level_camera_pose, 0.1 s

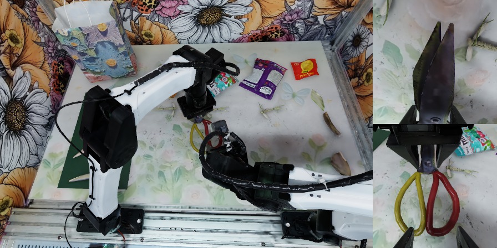R 52 580 221, -26 60 76, 94 -1 33, 46. L -3 609 336, 1 100 -4, 93 0 37, 36. Camera 702, -6 89 45, 100 6 0
R513645305474560576594499533046 L499652334501600496593500537036

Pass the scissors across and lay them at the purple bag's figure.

R511645307474557578595499532046 L501652334502600496592500538000
